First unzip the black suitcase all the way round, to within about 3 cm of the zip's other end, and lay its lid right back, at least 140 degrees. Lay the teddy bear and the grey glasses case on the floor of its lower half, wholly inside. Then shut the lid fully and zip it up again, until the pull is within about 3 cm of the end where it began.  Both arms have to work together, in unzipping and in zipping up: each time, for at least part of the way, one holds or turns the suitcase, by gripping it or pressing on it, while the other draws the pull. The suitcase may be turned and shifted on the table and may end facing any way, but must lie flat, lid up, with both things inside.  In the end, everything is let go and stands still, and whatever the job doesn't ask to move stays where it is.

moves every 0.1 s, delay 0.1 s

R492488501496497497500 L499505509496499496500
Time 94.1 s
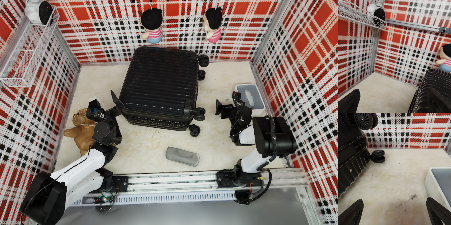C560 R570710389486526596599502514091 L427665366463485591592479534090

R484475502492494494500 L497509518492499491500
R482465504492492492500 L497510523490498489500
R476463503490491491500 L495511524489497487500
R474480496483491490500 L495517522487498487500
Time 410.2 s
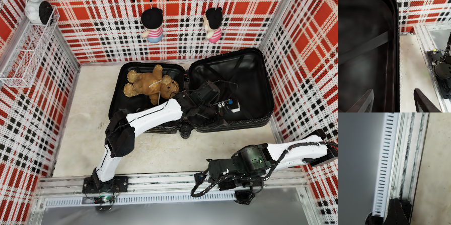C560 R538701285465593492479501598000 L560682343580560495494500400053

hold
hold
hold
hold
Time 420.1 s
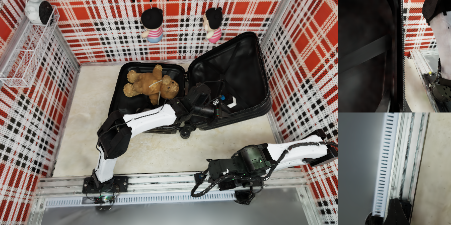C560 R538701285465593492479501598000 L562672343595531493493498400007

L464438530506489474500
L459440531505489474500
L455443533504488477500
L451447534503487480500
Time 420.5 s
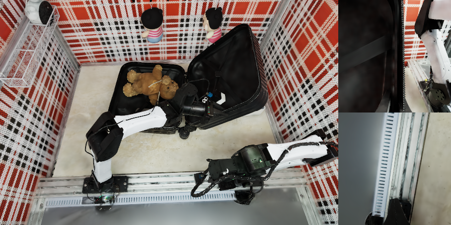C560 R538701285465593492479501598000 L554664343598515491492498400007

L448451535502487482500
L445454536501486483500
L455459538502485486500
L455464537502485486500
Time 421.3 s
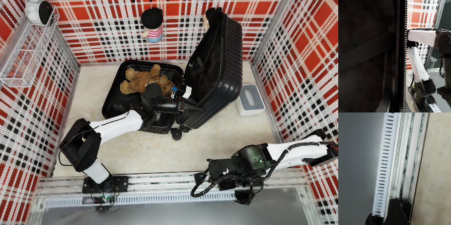C560 R538701285465593492479501598000 L529653341599495484484495402007

L458478531500485486500
L462479532500485487500
L468482531499485488500
L472485529499485489500
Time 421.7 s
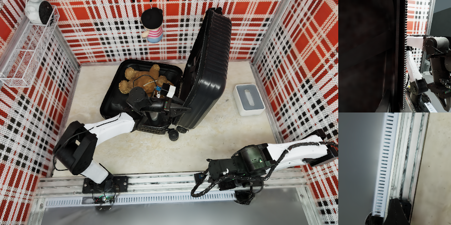C560 R538701285465593492479501598000 L517651341597486481481496402007

L476487527499486490500
L483489526499486491500
L486490526499486492500
L488491526499486492500
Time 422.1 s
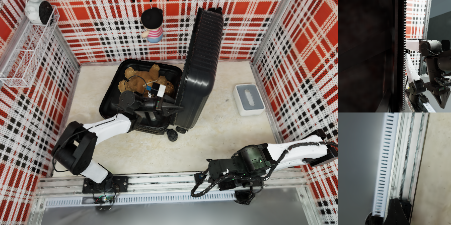C560 R538701285465593492479501598000 L511650341596482481480497402007

L488492526499486492500
L488493526499486492500
L489493526499486492500
L490494526499486492500
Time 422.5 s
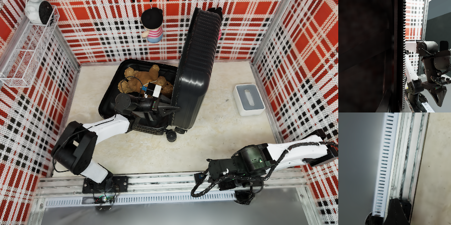C560 R538701285465593492479501598000 L507649340596480480479498402006

L493494526498486492500
L496494527498486492500
L499494527498486493500
L500494528498485493500
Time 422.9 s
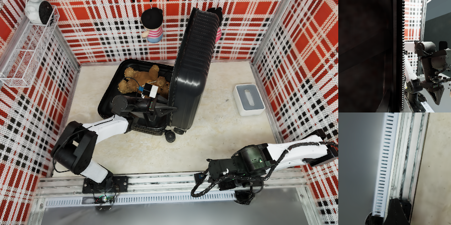C560 R538701285465593492479501598000 L505649340596480479478499402006

L501494528498485493500
L501494528498485493500
L501494528498485493500
L501494528498485493500
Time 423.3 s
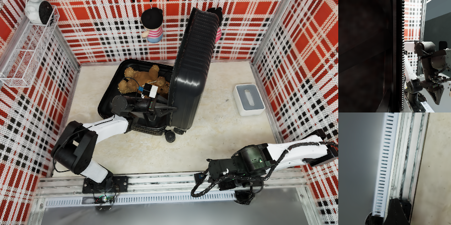C560 R538701285465593492479501598000 L505649340596479479478499402006

L501494527497485493500
L501494527496486494500
L501494527496486494500
R486497505502504504500 L497495523497489496500
R471493510504508507500 L493496519498491499500
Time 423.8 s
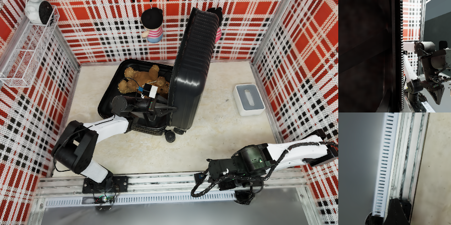C560 R538701285465593492479501598000 L505649340595479479478500402006

R461491513506511510500 L490496516498493501500
R454487515506514512500 L486497512499496504500
R451483518506516515500 L485498508499498505500
R453481518506515516500 L486498505499499506500
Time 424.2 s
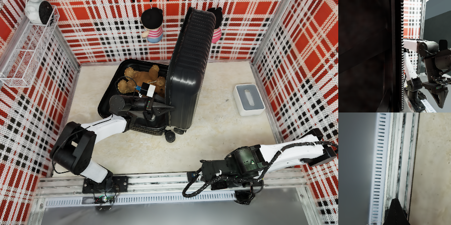C560 R529701287460591499485495599000 L502649341596481479479500402006

R452480520506516517500 L484499506499497504500
R451480521506517517500 L482500507498496503500
R455479521505517517500 L482500507498495502500
R453478522505518518500 L480501508498492501500
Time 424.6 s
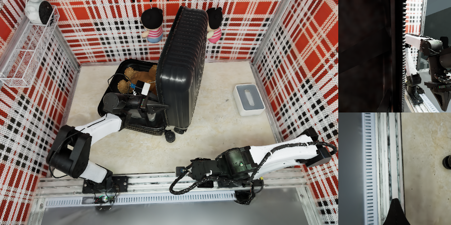C560 R516698291451586510499488599000 L497649342597486480480499402006

R453477524505518519500 L479502509498489500500
R458479522504517517500 L481503508498489500500
R458477524504518518500 L482503508498488498506
R456475525504519519500 L481504509499486496500
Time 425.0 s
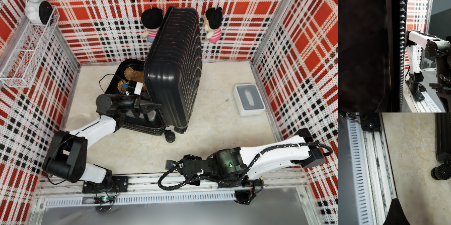C560 R505696296443579521514484598000 L491649343598487487486498401007

R462477523504517517500 L482504508499486496506
R461476525504518518500 L481504508501485495500
R461475528504519520500 L480505508502483494506
R467477524503516518500 L484504507503485495500
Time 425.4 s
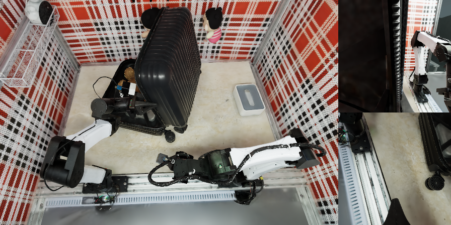C560 R494692301437571532529483594000 L486650345599484498497494400011

R467477526503518519500 L489503505505488496506
R465475527504520521500 L495501503507492498506
R462474532504522523500 L496501502507493498500
R462473534504524524500 L497500502507494498500
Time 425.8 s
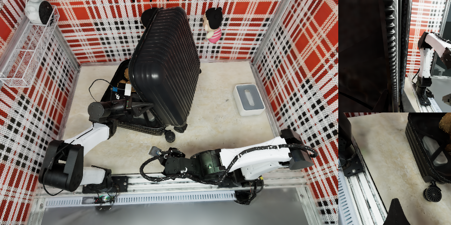C560 R485689306433561543544485589000 L483651346598482504503491400013

R466472535503524526500 L497500502508494498500
R468471535503524527500 L497500502508494498500
R472473535503524527500 L497500502508494498500
R475475535503525527500 L497500502508494498500
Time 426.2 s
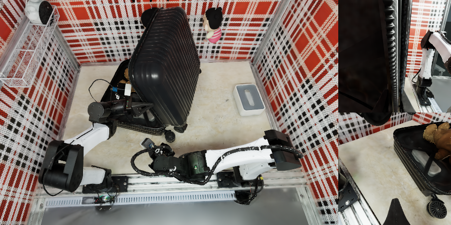C560 R474686314434547558562492578000 L483651346598482504503491400013

R479476533503524527500 L497500502508494498500
R482478533502524528500 L497500502508494498500
R486480533502524528500 L497500502508494498500
R489482533502524528500 L497500502508494498500
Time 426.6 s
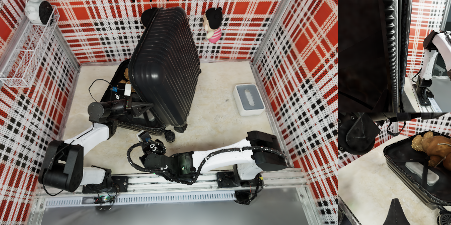C560 R467684322438533572577504564000 L483651346598482504503491400013

R492485531502524528500 L497500502508494498500
R495487530501524528500 L497500502508494498500
R499489529501523528500 L497500502508494498500
R501492528501523528500 L497500502508494498500
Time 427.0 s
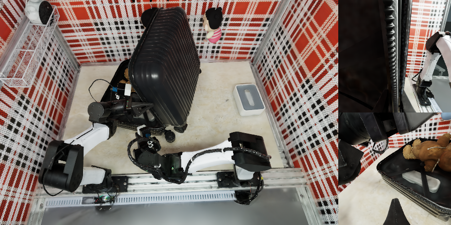C560 R463683330448520583585521548000 L483651346598482504503491400013

R505495526501522526500 L497500502508494498500
R506497522501520524500 L497500502508494498500
R507498519501517521500 L497500502508494498500
R507498516501515519500 L497500502508494498500
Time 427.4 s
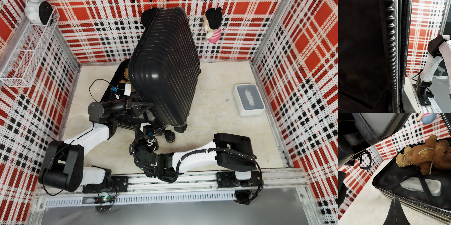C560 R463683336461510592587538533000 L483651346598482504503491400013

R507500514500513516500 L497500502508494498500
R507502513500512514500 L497500502508494498500
R507504512500512513500 L497500502508494498500
R506505512500511512500 L497500502508494498500
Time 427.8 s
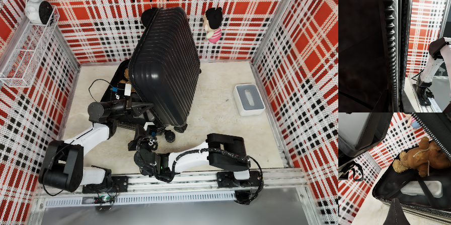C560 R464683339470505595584549524000 L483651346598482504503491400013

R505505509500508509500 L497500502508494498500
R504504507500506506500 L497500502508494498500
R503502506500504504500 L497500502508494498500
R502503505500503502500 L497500502508494498500
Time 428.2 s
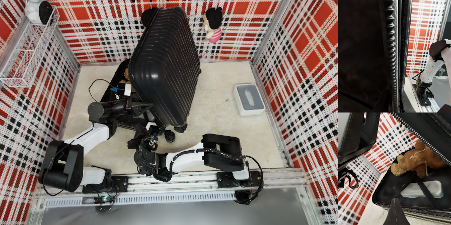C560 R464683340475503597581555519000 L483651346598482504503491400013

R501504505500503501500 L497500502508494498500
R501505505 L498500502508494498500
R501505504 L497500502508494498500
R501503502 L497500502508494498500
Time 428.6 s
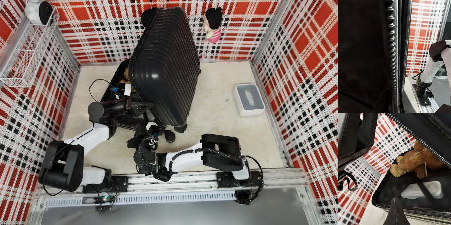C560 R465683341477503597581556518000 L483651346598482504503491400013

L497500502508494498500
L498500502508494498500
L498500502508495498500
L498500502508495498500
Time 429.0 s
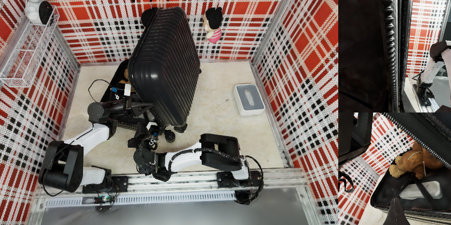C560 R465684342478503598581556517000 L483651346598482505503490401014

R502500508500502500500 L498500502508495498507
R505500516500504500500 L499500502508495498500
R507501523500505500500 L499500501508495498500
R508502525500506500500 L499500501508495499500
R507502524500505499500 L499500501508495499500
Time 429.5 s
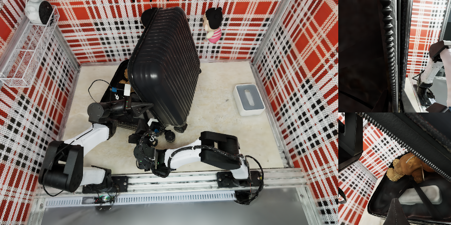C560 R467684347483502598581557513000 L483651346598482506504490401014

R506501522500505500500 L499500501508495499500
R504501514500503499500 L494501503508492498500
R501501506 L489503505508488497500
R499502500 L484505506508486496500
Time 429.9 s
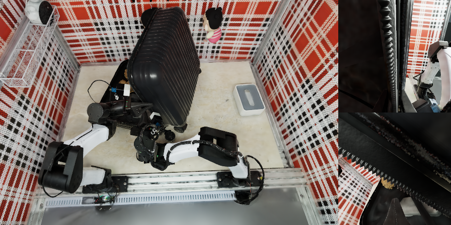C560 R469684354489502599581558508000 L482651347598481508506490401015

R498502499 L483506507509485497500
R498502499 L483506507510486499507
R498502499 L482507507511486500500
R498502499 L487505505512489501507
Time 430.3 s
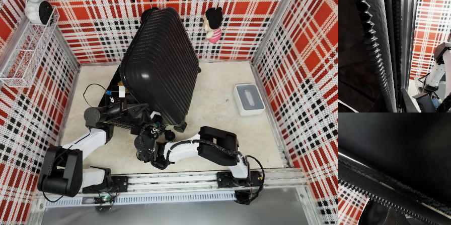C560 R469684355490502599581557507000 L477653348596479518515487402018

R498501499 L487506505512490502500
R498501499 L487506505512491503500
R498501499 L487506505512491504500
L490504504511492503500
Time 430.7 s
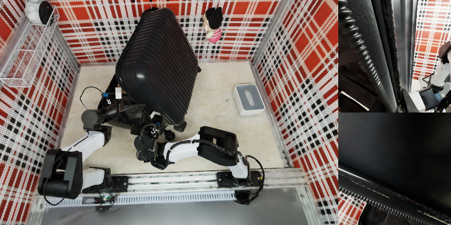C560 R469684355490502599582557507000 L474655349595480523521487403020

L492503504511493503507
L492504504511493503500
L490504504511493503500
L491504504510494503500
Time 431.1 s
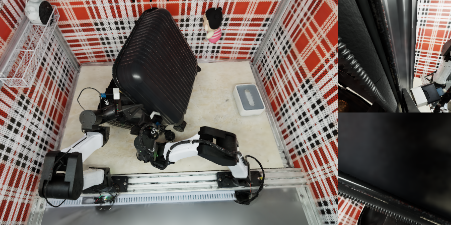C560 R469684355490502599582557507000 L472656350595482525523488404020

L493503503510495502500
L496501502510495502500
L498500502511496501500
L498499502511496501500
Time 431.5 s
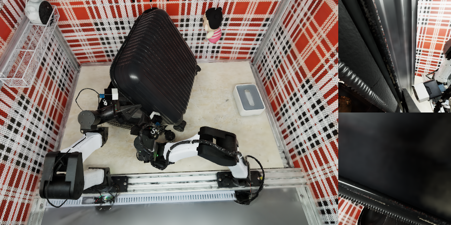C560 R469684355489502599582557507000 L470657350595483526525488404021

L498499502511496501500
L498499502511496501500
L499499502510496501500
L499499501510496501500
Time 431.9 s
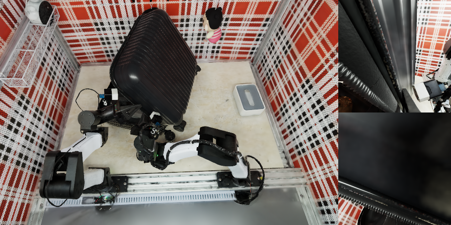C560 R469684355489502599582557507000 L470657350595483527525488404021

L499499501510496501500
L499499501505498501514
L500499499499500500511
L502500499495502500516
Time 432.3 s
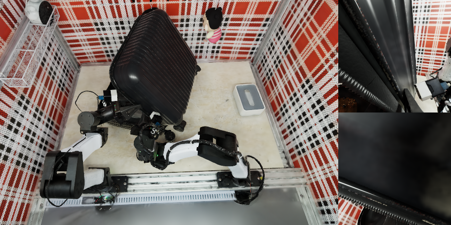C560 R469684355489502599582557507000 L469657351594482528528495404029

L505502498490504499508
L505504500489504499505
L505505500489504499500
L505505500489504499500
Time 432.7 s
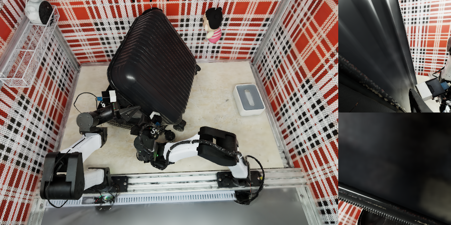C560 R469684355489502599582557507000 L469656350594481529529499404040

L505505500489504499500
L497507501493499504500
L488508504499494508500
L478509504500488512500
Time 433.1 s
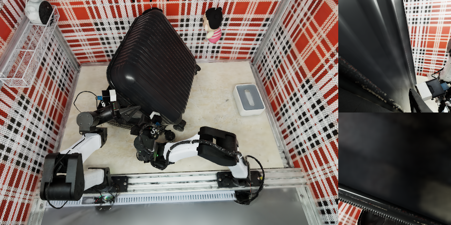C560 R469684355489502599582557507000 L468656351594482531530495405040

L472511505499485514500
L468514506494484514500
R501498500 L466515509490483514500
R502498501 L464515515487484512500
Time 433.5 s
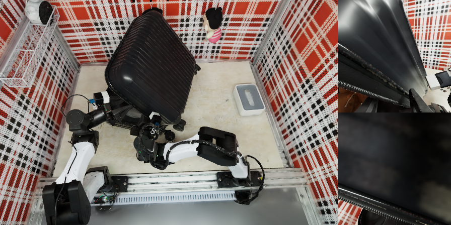C560 R468684354488503599582556508000 L458656352587492548549503413041

R502498501 L463515518486485511500
R502498501 L475515514488490508500
R502498501 L473514510488490508500
R502498501 L469512508489489509500
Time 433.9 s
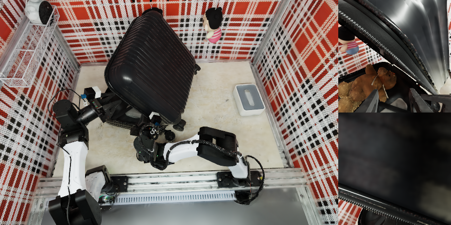C560 R468685354488503599582556509000 L447657357577505564564502423041

R502498501 L474506505492491507500
R502498501 L473504498491492508505
R502498501 L471505493489492508505
R502498500 L465501486487489510505
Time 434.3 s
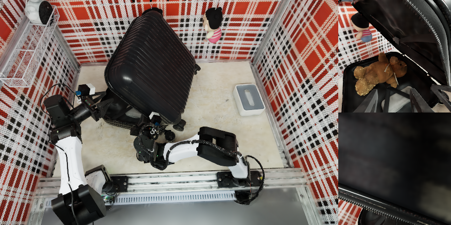C560 R468685354488503599582556509000 L436659360566517573574501433044

R502498500 L470501479487491509500
R502498500 L482504476487495506500
R502499500 L492504474488498503500
R501498500 L499503475489500501500
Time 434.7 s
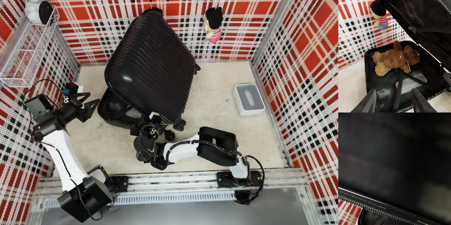C560 R468685354488503599582556509000 L424657357552532579583504444047

R501499500 L501499476491501500500
R502499500 L502496479493502499500
L503496482494502498500
L505496484495502498500
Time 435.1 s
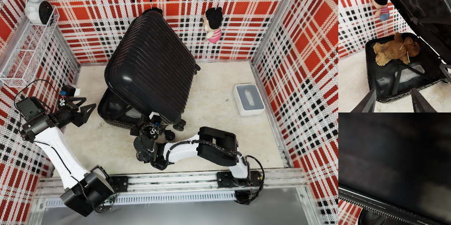C560 R468685354488503599582556509000 L421658352549540577584502446047

L506495485496501498500
L505493487497501498500
L503492487497501498500
L504493490498501497500
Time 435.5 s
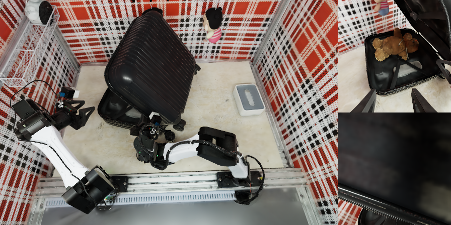C560 R468685354488503599582556509000 L421657348547544576585501447047

L505494493499502497500
L507495495500502496500
L507494496500502496500
L506493497501502496500
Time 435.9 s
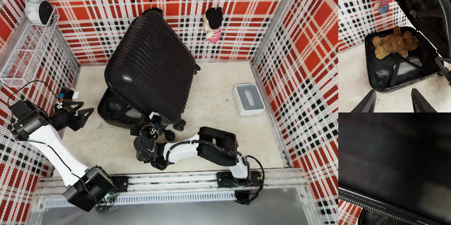C560 R468685354488503599582556509000 L420657347547546575585501447047

L505493498501501496500
L504494498501501497500
L504494499501501497500
L504495500502501497500
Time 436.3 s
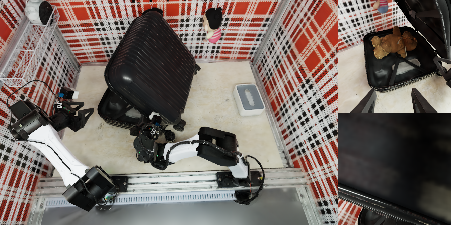C560 R468684354488503599582556508000 L421657346548546575584500446047

L503496501
L502498501
hold
hold
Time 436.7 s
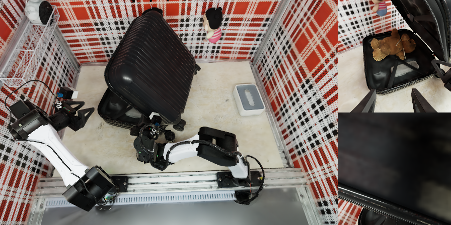C560 R468684354488503599582556508000 L422655346549544575584499446047

hold
hold
R495497501500501498500
R490496502501502496500
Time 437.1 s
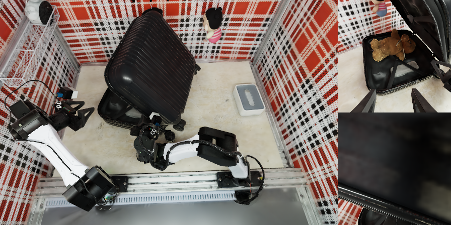C560 R468684354488502599582556508000 L422655346549543575584498446047

R479494506502503491500
R468494509503504487500 L500502499
R460505512503502483500
R457520513502500477500
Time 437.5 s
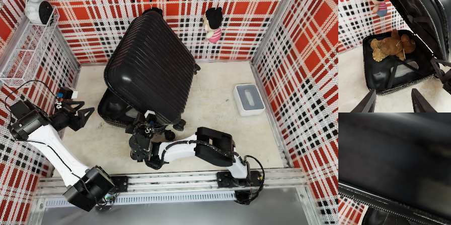C560 R464679355494500600584554505000 L422655346549543575584498446047

R462537510503497472500
R466546507504495470500
R473544503504494473500
R477535500505493478500
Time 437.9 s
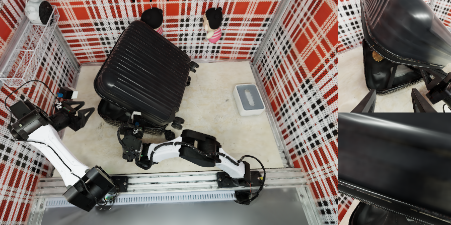C560 R455688357495499600594533505000 L422655346549543575584498446047

R482522497504493485500
R484512495504494492500
R486507495503494496500
R488507496503495498500
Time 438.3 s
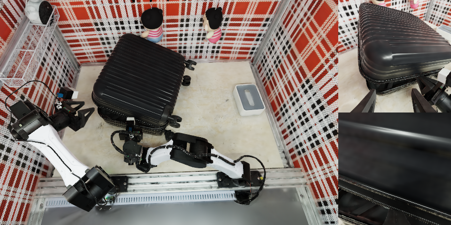C560 R453698356492498600599511508000 L422655346549543575584499446047

R488509496502495498500
R488511496502495498500
R488512496501494497500
R489513496501494497500
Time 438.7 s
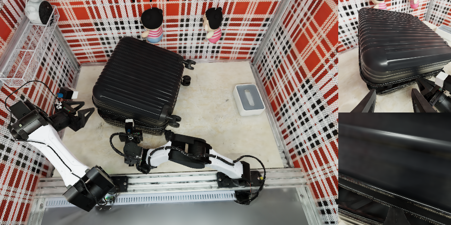C560 R453701356492498600600505508000 L422655346549543575584499446047

R489513496501494497500
R489514496501495497500
R490515497501495497500
R490514497501495497500
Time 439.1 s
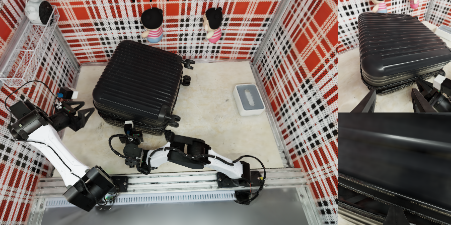C560 R453704355491499600600500509000 L422655346549543575584499446047

R491513497501495498500
R491515498501495497500
R491518498500495496500
R492521498500495495500
